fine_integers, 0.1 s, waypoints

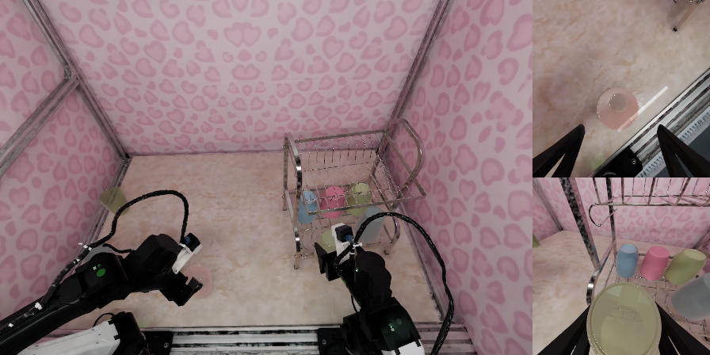R 208 -239 189, 89 29 -35, 31 -95 0, 68. L 139 148 154, 35 -33 -88, -65 -76 3, 93. Camera -132 -77 875, 64 1 -76, -1 -100 -2
20808,-23936,18852,-24149,-3827,-16790,6819,13908,14762,15373,26943,-9765,6697,9314

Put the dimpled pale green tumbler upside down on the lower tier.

20947,-23488,19674,-23551,-3967,-17120,2772,13356,15899,14606,27561,-9941,6017,9340
